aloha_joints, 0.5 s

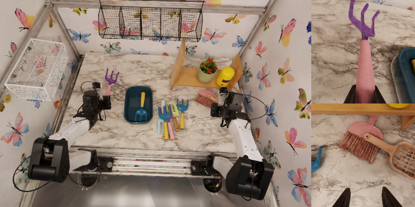R joints -10 63 41 -30 -6 -8, 293 -335 123, 60 0 -80, -1 -100 -1, 46. L joints -4 69 27 7 4 -11, 338 267 106, 81 -12 -58, -1 -98 18, 24. Camera -126 -6 914, 48 0 -88, 3 -100 2
[-0.071, 1.202, 0.471, 0.127, 0.062, -0.201, 0.26, -0.172, 1.105, 0.716, -0.529, -0.101, -0.140, 0.49]

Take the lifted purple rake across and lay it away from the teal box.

[0.210, 1.434, 0.505, 0.326, 0.287, -0.007, 0.15, -0.181, 1.118, 0.723, -0.494, -0.125, -0.163, 0.50]
